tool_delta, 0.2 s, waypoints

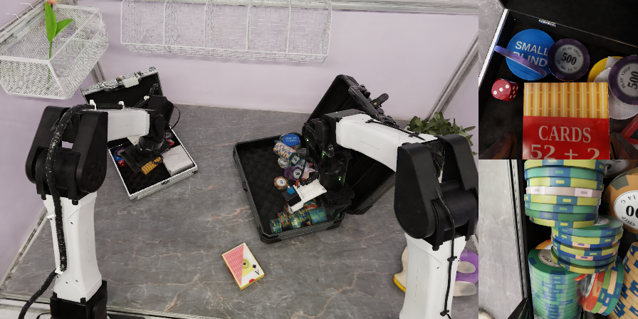R 218 659 412, 5 97 -22, -28 23 93, 45. L -282 685 606, -40 85 34, 66 1 75, 78. Camera 721, 0 75 66, 100 0 0

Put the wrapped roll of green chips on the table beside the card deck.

R498499502500498501497 L500500500500500500499
